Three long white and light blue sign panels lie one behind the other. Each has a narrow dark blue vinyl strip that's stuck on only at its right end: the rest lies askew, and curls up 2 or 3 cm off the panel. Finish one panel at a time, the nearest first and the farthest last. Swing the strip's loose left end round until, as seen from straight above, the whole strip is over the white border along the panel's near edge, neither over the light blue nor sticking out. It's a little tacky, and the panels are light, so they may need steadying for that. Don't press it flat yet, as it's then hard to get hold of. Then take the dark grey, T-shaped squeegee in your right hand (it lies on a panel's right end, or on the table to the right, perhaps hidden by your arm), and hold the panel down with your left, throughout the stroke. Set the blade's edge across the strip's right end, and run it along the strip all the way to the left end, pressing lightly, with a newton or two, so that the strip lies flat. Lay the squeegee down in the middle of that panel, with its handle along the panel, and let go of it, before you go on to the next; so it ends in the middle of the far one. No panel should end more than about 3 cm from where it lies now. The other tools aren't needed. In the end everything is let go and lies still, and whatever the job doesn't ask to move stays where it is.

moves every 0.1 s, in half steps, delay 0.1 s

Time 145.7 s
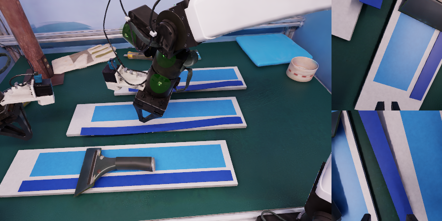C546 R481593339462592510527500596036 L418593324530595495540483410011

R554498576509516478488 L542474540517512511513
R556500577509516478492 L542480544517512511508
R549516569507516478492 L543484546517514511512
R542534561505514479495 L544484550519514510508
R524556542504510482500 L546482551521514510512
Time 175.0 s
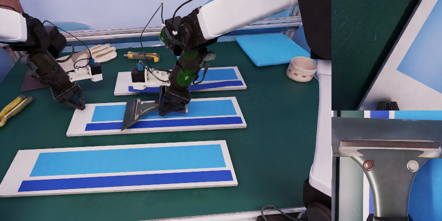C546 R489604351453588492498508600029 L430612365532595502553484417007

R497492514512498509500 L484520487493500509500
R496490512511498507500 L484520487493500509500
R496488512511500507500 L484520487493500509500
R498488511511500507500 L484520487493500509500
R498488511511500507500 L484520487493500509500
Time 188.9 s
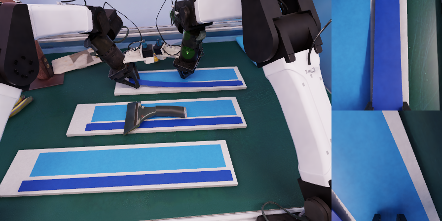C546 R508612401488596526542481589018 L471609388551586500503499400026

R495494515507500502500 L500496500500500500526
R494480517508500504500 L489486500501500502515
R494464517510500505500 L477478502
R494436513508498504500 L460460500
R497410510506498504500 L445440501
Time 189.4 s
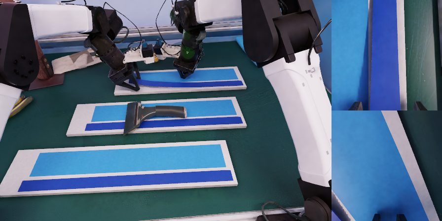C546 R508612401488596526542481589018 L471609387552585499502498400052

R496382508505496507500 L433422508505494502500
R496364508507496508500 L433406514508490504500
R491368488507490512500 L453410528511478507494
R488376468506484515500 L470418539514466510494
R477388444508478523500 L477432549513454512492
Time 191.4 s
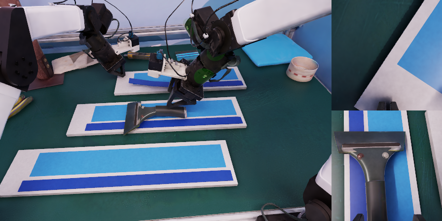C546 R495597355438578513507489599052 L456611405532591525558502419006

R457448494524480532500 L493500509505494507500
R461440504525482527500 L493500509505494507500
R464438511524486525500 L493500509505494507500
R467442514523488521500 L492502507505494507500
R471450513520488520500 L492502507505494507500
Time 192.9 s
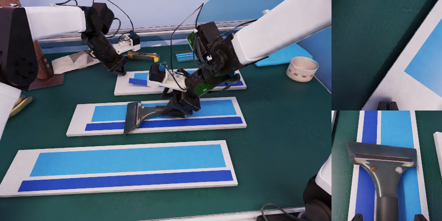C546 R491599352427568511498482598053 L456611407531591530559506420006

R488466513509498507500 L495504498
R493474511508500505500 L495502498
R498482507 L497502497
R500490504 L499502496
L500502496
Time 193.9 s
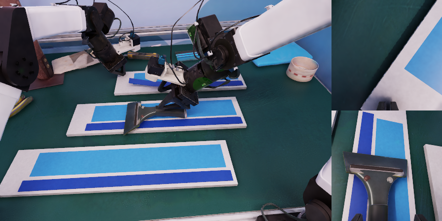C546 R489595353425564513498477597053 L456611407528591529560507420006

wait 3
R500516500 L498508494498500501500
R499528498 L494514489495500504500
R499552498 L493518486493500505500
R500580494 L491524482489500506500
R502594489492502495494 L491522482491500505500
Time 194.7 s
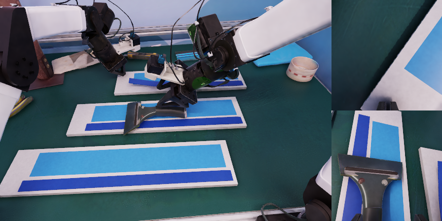C546 R489596355423562516498474596053 L456611407528591529560507420006

R503588486492502495494 L491522482491500505500
R503556490495502498500 L490522484491500505500
R502536493 L492522484491500505500
R503530490495502498500 L492522484491500503500
R504532488494502496500 L492522484491500503500
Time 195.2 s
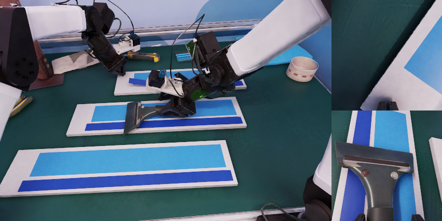C546 R488603355423562516498474597048 L456611407528591529560507420006

R505534485492502495494 L492522484491500503500
R505534485492502495494 L494522483491500503500
R506532487492502495487 L494520485491500503500
R505522492494502496487 L494520483491500503500
R502510495497500497487 L494520485492500503500
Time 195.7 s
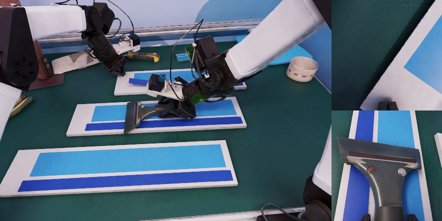C546 R489607353425564514499477597032 L455611406528592528560506420006

R499502498499500498487 L495520487492500503500
R499500498500500500487 L495520487492500503500
R499500498500500500494 L495520487492500503500
R501500497498500501494 L495520487492500503500
R501486497498500501494 L495520487492500503500
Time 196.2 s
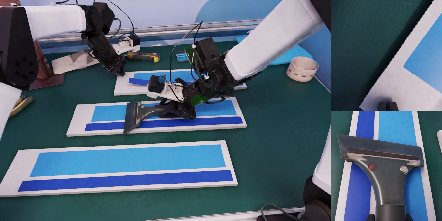C546 R489607353425564514499477597030 L455611406528592528560506420006

R501470497500500500504 L495520487492500503500
R501444497 L495520487492500503500
R501418497 L495520487492500503500
R504394505 L495520487492500503500
R503376514506500504500 L495520487492500503500
R524386525508500504500 L495520487492500503500
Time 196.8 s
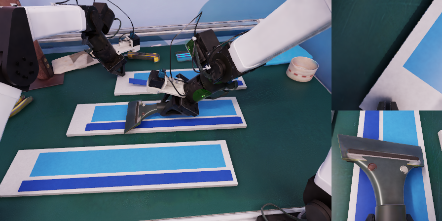C546 R490599352427567512499481598030 L455611406528592528560506420006

R547406530508500499500 L495520487492500503500
R569436532508500497500 L495520487492500503500
R579450531507500495500 L495520487492500503500
R577452529509496497500 L495520487492500503500
R573444531512494498500 L495520487492500503500
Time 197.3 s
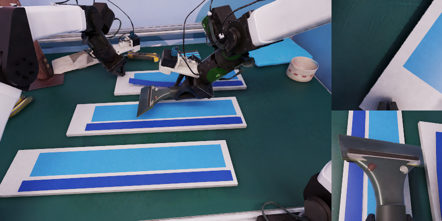C546 R503594357433572514503483598030 L455611406528592528560506420006

R569440532515494501500 L495520487492500503500
R569442532513492501500 L495520487492500503500
R570446528513492500500 L493520488492500503500
R569448530511492500500 L495520487492500503500
R568456528511492500500 L495520487492500503500
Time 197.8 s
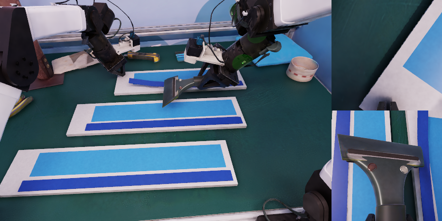C546 R519589364438576519504478598030 L455611406528592528560506420006

R569464526506492500500 L495520487492500503500
R571468525506494500500 L495520487492500503500
R571466525506494498500 L495520487492500503500
R571466525506494498500 L495520487492500503500
R572466527506494498500 L495520487492500503500
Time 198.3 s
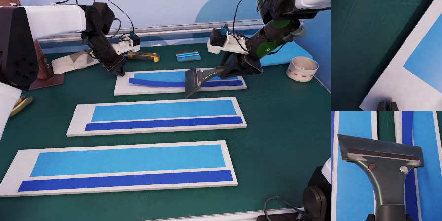C546 R533587370442579521504477597030 L455611406528592528560506420006

R575470526505494496500 L495520487492500503500
R577472525505496496500 L495520487492500503500
R578472522504496494500 L495520487492500503500
R578472522506498493500 L495520487492500503500
R578472522505498492500 L495520487492500503500
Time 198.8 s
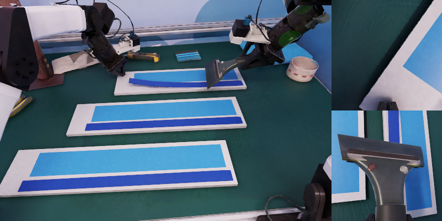C546 R549585377446581523504475597030 L455611406528592528560506420006

R580474522504498492500 L495520487492500503500
R581474524504498492500 L495520487492500503500
R582476521502498493500 L495520487492500503500
R582476519502498493500 L495520487492500503500
R581476517502498493500 L495520487492500503500
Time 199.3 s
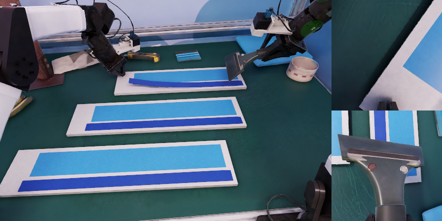C546 R565583383452584526504473596030 L455611406528592528560506420006

R573488518501496491500 L495520487492500503500
R564500517499496492500 L495520487492500503500
R539502509498496494500 L495520487492500503500
R517512505499494496500 L495520487492500503500
R503514501499492496500 L495520487492500503500
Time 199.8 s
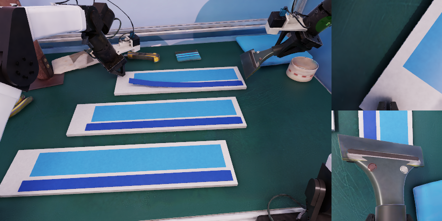C546 R577586389457587525502473596030 L455611406528592528560506420006

R497516503501492497500 L493520488492500503500
R496520508501494497500 L495520487492500503500
R494516507501494497500 L495520487492500503500
R491514505500494500500 L495520487492500503500
R492512503 L495520487492500503500
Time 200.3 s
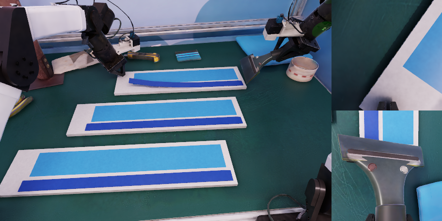C546 R577589390460588524500473596030 L455611406528592528560506420006

R494514502500494500500 L495520487492500503500
R494514502 L495520487492500503500
R492514501 L495520487492500503500
R494508500 L495520487492500503500
R495502498 L495520487492500503500
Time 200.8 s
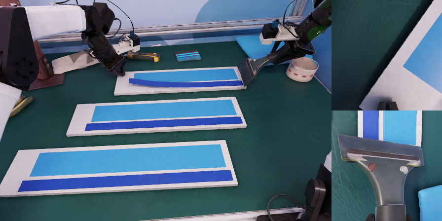C546 R576593391460589523498474596030 L455611406528592528560506420006

R497498499 L495520487492500503500
R497496497 L495520487492500503500
R496496495 L495520487492500503500
R496496495 L495520487492500503500
R496496495 L495520487492500503500
R496496495 L495520487492500503500
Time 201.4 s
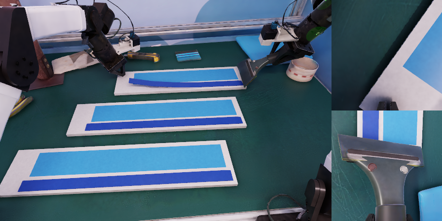C546 R577593392461589524497473596030 L455611406528592528560506420006

R496498495 L495520487492500503500
R497496497 L495520487492500503500
R497496499 L495520487492500503500
R496496500 L495520487492500503500
R496496501 L495520487492500503500
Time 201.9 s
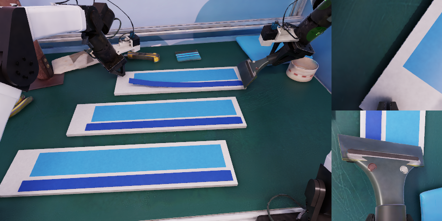C546 R576593391460589523496474596030 L455611406528592528560506420006

R499496503 L495520487492500503500
L495520487492500503500
L495520487492500503500
L495520487492500503500
L493520488492500503500
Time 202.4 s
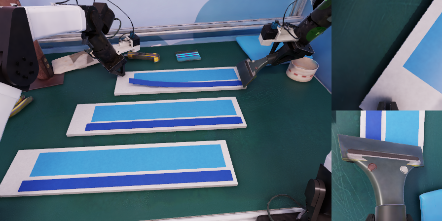C546 R576593391459588523497474596030 L455611406528592528560506420006

R499512503 L495520487492500503500
R499526503499502498500 L495520487492500503500
R501534502499504492500 L495520487492500503500
R502538499499506485500 L495520487492500503500
R504530500499506481500 L493520488492500503500
R508516504501508478500 L495520487492500503500
R515504505502506476500 L495520487492500503500
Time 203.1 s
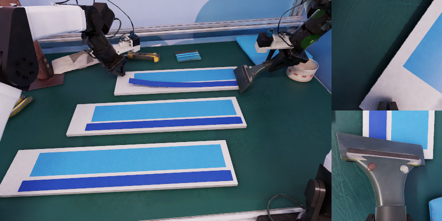C546 R574598390460589522497475597030 L455611406528592528560506420006

R518502502502506476500 L495520487492500503500
R511500500502504478500 L495520487492500503500
R500502500501504480500 L495520487492500503500
R481502501502504482500 L495520487492500503500
R466502500501502485500 L495520487492500503500
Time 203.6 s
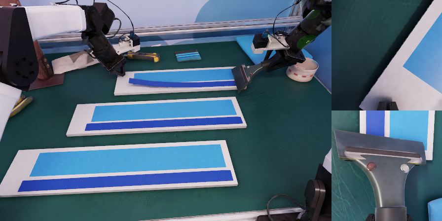C546 R572599391463590523498475597030 L455611406528592528560506420006

R450502497501502487500 L493520488492500503500
R444500499501504487500 L495520487492500503500
R442500500501504487500 L495520487492500503500
R444496504504506488500 L495520487492500503500
R444496504506506487500 L495520487492500503500
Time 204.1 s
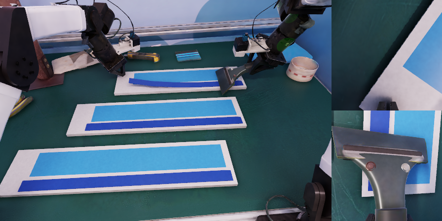C546 R557601390462590520495476597030 L455611406528592528560506420006

R446494503506508487500 L495520487492500503500
R444494505506506487500 L495520487492500503500
R443494508507508489500 L495520487492500503500
R443496508507508489500 L493520488492500503500
R443500506505508490500 L495520487492500503500
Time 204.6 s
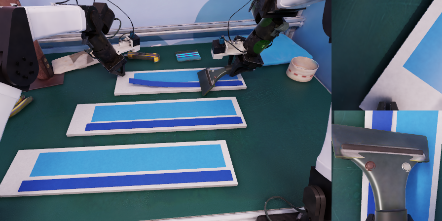C546 R541602390462590519493477597029 L455611406528592528560506420006

R443506508504508488500 L495520487492500503500
R443514508502508489500 L495520487492500503500
R443518512502508489500 L495520487492500503500
R440520518503508490500 L495520487492500503500
R439520520505508490500 L495520487492500503500
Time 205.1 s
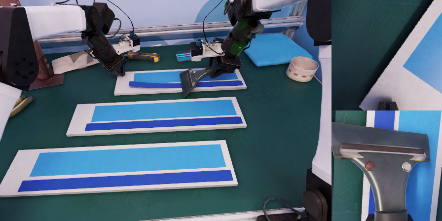C546 R528602389462591518492477597029 L455611406528592528560506420006

R439520518504508488500 L495520487492500503500
R440520516504508488500 L495520487492500503500
R440520516504508488500 L495520487492500503500
R442520515504510488500 L493520488492500503500
R442518517504510488500 L493520488492500503500
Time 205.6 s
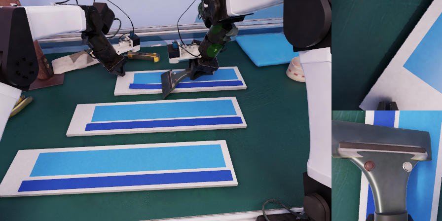C546 R512603389462591518491477597029 L455611406528592528560506420006

R442520515504510488500 L495520487492500503500
R442520515504510488500 L495520487492500503500
R443522512504510488500 L495520487492500503500
R440524511504508488500 L495520487492500503500
R440522511504508488500 L495520487492500503500
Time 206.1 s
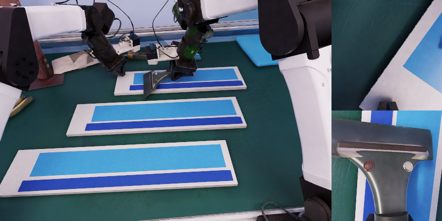C546 R496604390462591518491477597029 L455611406528592528560506420006

R442522511503508486500 L495520487492500503500
R457522511503510486500 L495520487492500503500
R474522510503510486500 L495520487492500503500
R495498510507510489500 L493520488492500503500
R507472512512510493500 L495520487492500503500
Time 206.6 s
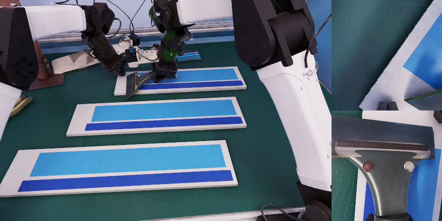C546 R483606390462591518490477597029 L455611406528592528560506420006

R516460515510510492500 L495520487492500503500
R523448515509510490500 L495520487492500503500
R539428520505510492500 L495520487492500503500
R550416526505510496500 L493520488492500503500
R563426539507508508500 L495520487492500503500
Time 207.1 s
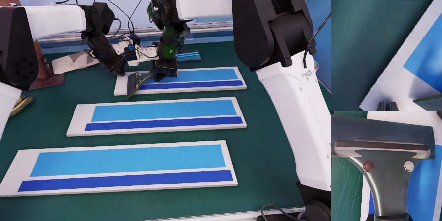C546 R485601389466593515491481598029 L455611406528592528560506420006

R581446547509508518500 L495520487492500503500
R587462547507504525500 L495520487492500503500
R575462543510502528500 L493520488492500503500
R540454539516498526500 L495520487492500503500
R520458531519494523500 L495520487492500503500
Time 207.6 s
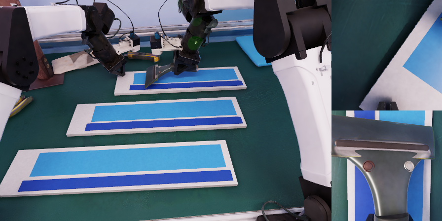C546 R502602395459590512500486599029 L455611406528592528560506420006

R512462527520494518500 L495520487492500503500
R509468524519494517500 L495520487492500503500
R511470524518496515500 L495520487492500503500
R516466526519498512500 L493520488492500503500
R513468525518500508500 L495520487492500503500
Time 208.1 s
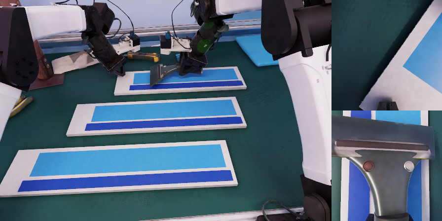C546 R506604396451586512499486599029 L455611406528592528560506420006

R508470523517498506500 L495520487492500503500
R503472520517498506500 L495520487492500503500
R505476519517500505500 L495520487492500503500
R509482518514500503500 L495520487492500503500
R509476520516500503500 L495520487492500503500
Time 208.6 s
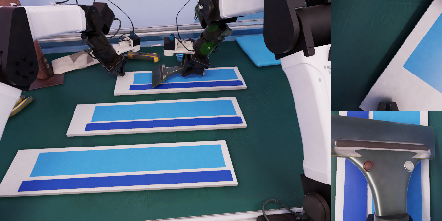C546 R507606397449585512498485599029 L455611406528592528560506420006

R506472521516500503500 L495520487492500503500
R505472519514500503500 L495520487492500503500
R504470516514500503500 L495520487492500503500
R502470516514502503500 L495520487492500503500
R504470518514502503500 L495520487492500503500
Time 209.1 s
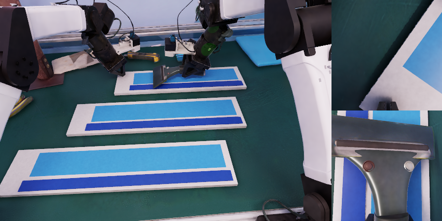C546 R508606397449585513498484599029 L455611406528592528560506420006

R504468516511502502500 L495520487492500503500
R502466516511502502500 L495520487492500503500
R500474511509500501500 L495520487492500503500
R498488505 L493520488492500503500
L495520487492500503500
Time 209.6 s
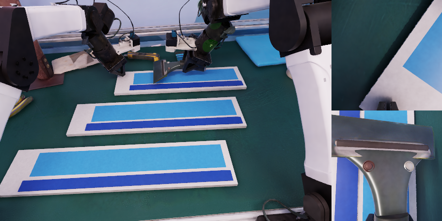C546 R508601399448583519499477597029 L455611406528592528560506420006

R499508498 L495520487492500503500
R501508497 L493520488492500503500
R499508498 L495520487492500503500
R499508498 L495520487492500503500
R501508497 L495520487492500503500
R501508497 L493520488492500503500
R501508497 L495520487492500503500
R499508498 L495520487492500503500
R501508497 L495520487492500503500
R499520498496500500500 L495520487492500503500
R499532498 L495520487492500503500
R497544499493502498500 L495520487492500503500
R496558500492502496500 L495520487492500503500
R497554499492502496500 L498510494496500501500
R502546499492502496500 L501500502500500500500
